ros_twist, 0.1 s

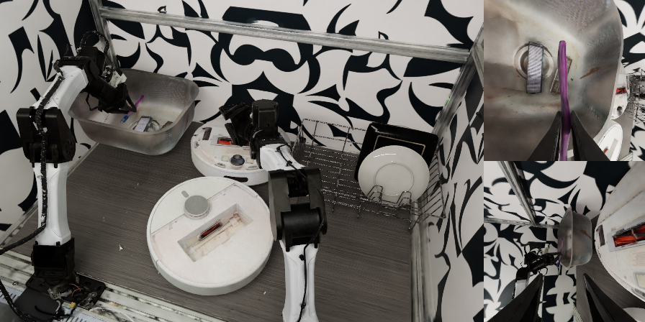R 504 37 256, 54 82 -20, 2 -25 -97, 55. L 519 376 196, 48 -32 -82, 21 -86 46, 12. Camera -285 -271 892, 68 23 -69, 31 -95 0

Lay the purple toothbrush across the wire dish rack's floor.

right_twist: {linear: {x: 0.032, y: 0.075, z: -0.004}, angular: {x: 0.29, y: 0.15, z: 0.00}}
right_gripper: {position: 0.054}
left_twist: {linear: {x: -0.038, y: -0.130, z: 0.022}, angular: {x: -0.70, y: -0.06, z: -0.06}}
left_gripper: {position: 0.000}
